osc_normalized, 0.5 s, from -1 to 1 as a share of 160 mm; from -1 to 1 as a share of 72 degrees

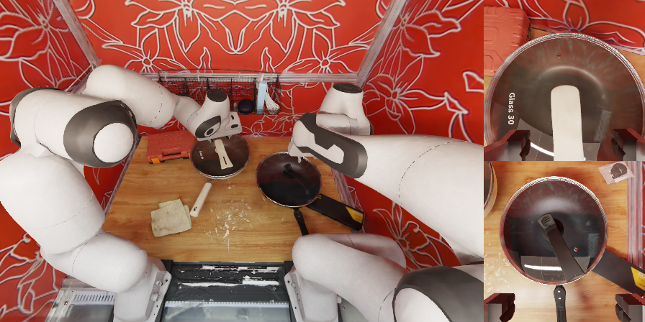R 329 -306 317, -1 1 -100, 0 -100 -1, 78. L 538 55 211, 23 7 -97, 29 -96 0, 65. Camera -121 -51 876, 62 0 -78, 1 -100 0

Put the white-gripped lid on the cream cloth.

[0.000, 0.000, 0.000, 0.000, 0.000, 0.000, -1.00, -0.003, -0.001, -0.002, 0.000, 0.000, 0.000, -0.72]
